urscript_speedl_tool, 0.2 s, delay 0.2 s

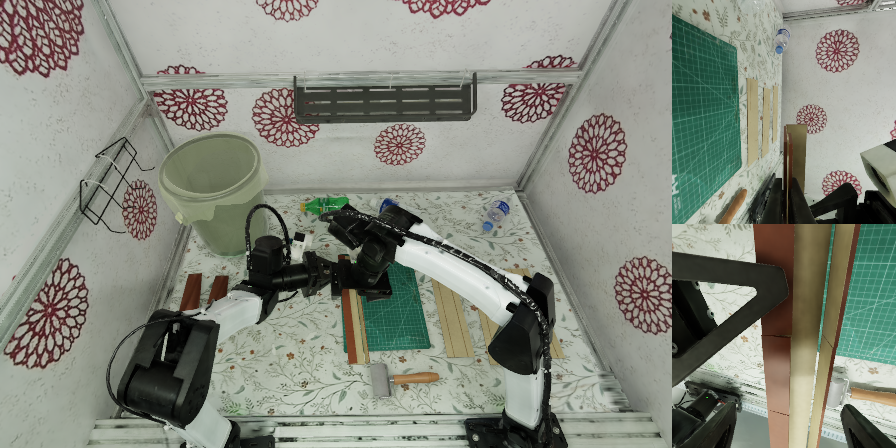R 23 682 366, -26 97 -2, 96 26 7, 77. L -5 699 444, 91 25 32, 25 -97 2, 4. Camera 878, -1 77 64, 100 2 0

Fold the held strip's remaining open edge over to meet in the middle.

speedl(in_tool([0.000, -0.003, 0.004, -0.01, 0.00, -0.01]), a=5) # right
rq_move(160) # right
speedl(in_tool([-0.002, 0.001, 0.000, 0.00, 0.00, 0.00]), a=5) # left
rq_move(255) # left
